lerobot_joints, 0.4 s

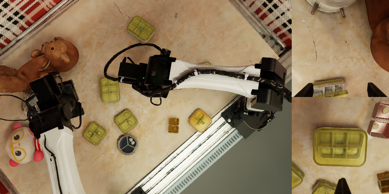R joints 40 110 91 -71 0 101, 279 -66 98, 0 2 -100, -87 -48 -1, 0. L joints -18 112 93 -50 0 -84, 437 166 105, 33 -12 -94, 86 -38 35, 69. Camera 218 17 862, 7 -5 -100, -65 -76 0
{"right_j1.pos": 39.7, "right_j2.pos": 109.7, "right_j3.pos": 91.3, "right_j4.pos": -70.6, "right_j5.pos": -0.3, "right_j6.pos": 100.6, "right_grip.pos": 0, "left_j1.pos": -17.6, "left_j2.pos": 112.5, "left_j3.pos": 93.2, "left_j4.pos": -50.1, "left_j5.pos": 0.2, "left_j6.pos": -83.9, "left_grip.pos": 72}

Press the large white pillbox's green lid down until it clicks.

{"right_j1.pos": 39.4, "right_j2.pos": 112.1, "right_j3.pos": 93.6, "right_j4.pos": -71.7, "right_j5.pos": 0.5, "right_j6.pos": 102.4, "right_grip.pos": 0, "left_j1.pos": -16.6, "left_j2.pos": 110.0, "left_j3.pos": 89.2, "left_j4.pos": -45.5, "left_j5.pos": -0.8, "left_j6.pos": -84.7, "left_grip.pos": 73}
